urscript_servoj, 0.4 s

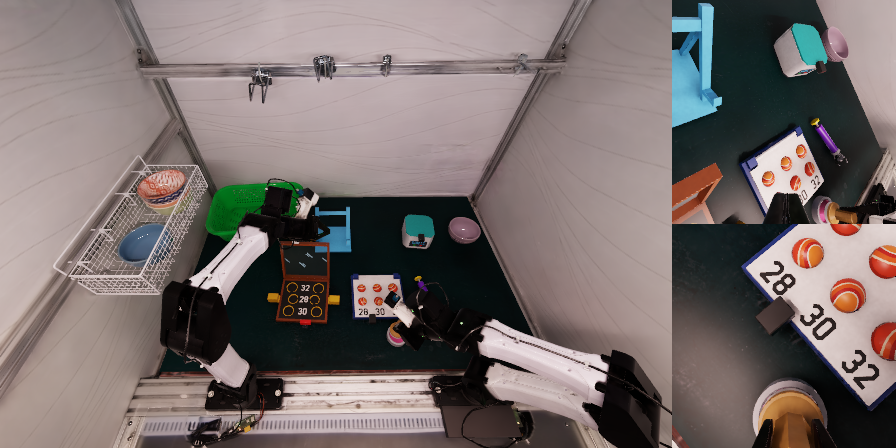R joints 50 54 26 -30 0 0, 154 -125 77, 34 40 -85, 75 -66 0, 23. L joints -17 93 79 -33 38 -15, 379 86 245, 34 -75 -57, -42 -66 62, 0. Camera -129 57 874, 65 0 -76, -1 -100 -1
servoj([0.8667, 0.9468, 0.4586, -0.5306, 0.0018, 0.0062]) # right
rq_move(193) # right
servoj([-0.2887, 1.6187, 1.3723, -0.5715, 0.6664, -0.2656]) # left
rq_move(255) # left

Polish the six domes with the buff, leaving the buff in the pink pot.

servoj([0.6492, 1.0659, 0.6515, -0.6233, -0.0200, -0.0330]) # right
rq_move(255) # right
servoj([-0.2822, 1.6373, 1.3890, -0.5907, 0.6842, -0.2476]) # left
